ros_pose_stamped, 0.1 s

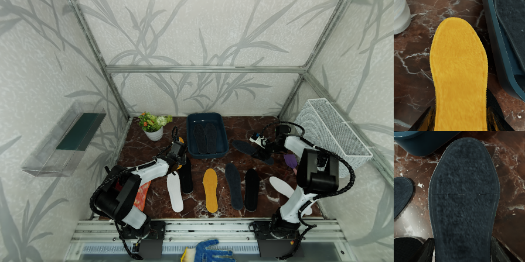R 383 -284 80, 30 47 -83, 82 -58 -3, 62. L 356 168 85, 66 2 -75, 2 -100 -1, 57. Camera -119 57 878, 64 0 -77, 0 -100 0
right_pose: {position: {x: 0.3827, y: -0.2844, z: 0.0802}, orientation: {x: -0.851, y: -0.436, z: -0.252, w: 0.149}}
right_gripper: {position: 0.0622}
left_pose: {position: {x: 0.3565, y: 0.1678, z: 0.0855}, orientation: {x: -0.935, y: -0.007, z: -0.355, w: 0.009}}
left_gripper: {position: 0.0570}

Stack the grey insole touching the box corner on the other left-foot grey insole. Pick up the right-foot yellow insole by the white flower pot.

right_pose: {position: {x: 0.3873, y: -0.2883, z: 0.1024}, orientation: {x: -0.854, y: -0.425, z: -0.266, w: 0.136}}
right_gripper: {position: 0.0467}
left_pose: {position: {x: 0.3630, y: 0.1687, z: 0.1121}, orientation: {x: -0.920, y: -0.023, z: -0.391, w: 0.004}}
left_gripper: {position: 0.0425}
